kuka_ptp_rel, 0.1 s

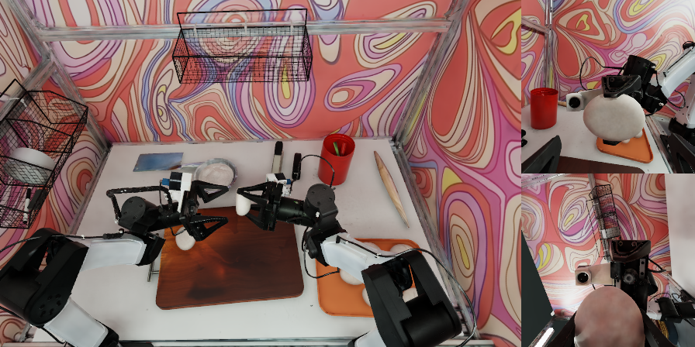R joints 24 89 41 56 -56 110, 297 -18 265, 17 98 9, -20 12 -97, 53. L joints -24 95 36 80 57 -28, 289 29 257, 15 -97 19, -98 -11 18, 98. Camera -100 -99 854, 63 5 -78, 4 -100 -4

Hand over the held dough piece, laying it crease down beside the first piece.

R: PTP_REL {A1 0.00, A2 -0.05, A3 0.00, A4 0.00, A5 0.00, A6 0.00}
R: GRIP(11.7)
L: PTP_REL {A1 -1.80, A2 0.63, A3 1.71, A4 -1.75, A5 -1.64, A6 0.94}
L: GRIP(98.2)
